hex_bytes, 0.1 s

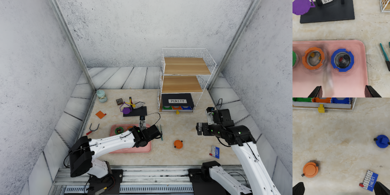R 341 653 338, 0 84 54, 100 0 0, 93. L -32 755 366, -6 76 65, 100 5 3, 55. Camera 890, 0 75 66, 100 0 0

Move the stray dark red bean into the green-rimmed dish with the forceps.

80080080080080080000079490E87F81F85A7F66A7
